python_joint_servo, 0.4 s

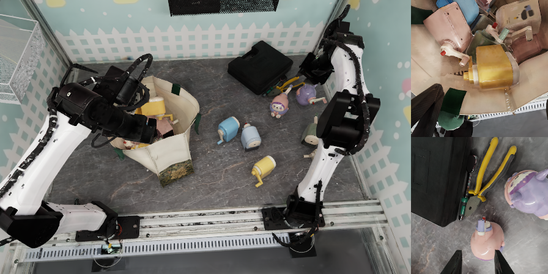R joints -17 119 115 -66 -14 23, 466 -396 168, 39 15 -91, -54 -77 -36, 31. L joints -35 75 90 -85 0 -17, 209 166 256, 28 -17 -95, -28 -96 9, 92. Camera -158 1 873, 49 -3 -87, -6 -100 0
right.servo_j([-0.292, 2.068, 2.007, -1.156, -0.247, 0.409])
right.gripper.move(0.031)
left.servo_j([-0.616, 1.301, 1.562, -1.491, -0.003, -0.300])
left.gripper.move(0.092)

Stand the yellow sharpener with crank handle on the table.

left.servo_j([-0.759, 1.447, 1.634, -1.584, -0.193, -0.540])
